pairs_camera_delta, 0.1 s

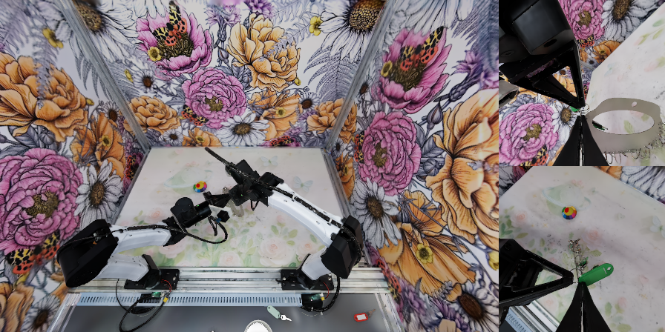R -49 108 764, -37 20 91, 80 -43 42, 2. L -81 120 773, 81 -43 40, 26 87 42, 2. Camera 875, 0 -65 -76

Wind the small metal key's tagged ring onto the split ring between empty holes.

R: position x=-2 y=+0 z=+6 rotation rx=-4.5 ry=+3.4 rz=-2.9 grip=-2 | L: position x=+1 y=+1 z=-1 rotation rx=+5.5 ry=-3.0 rz=+3.1 grip=-2
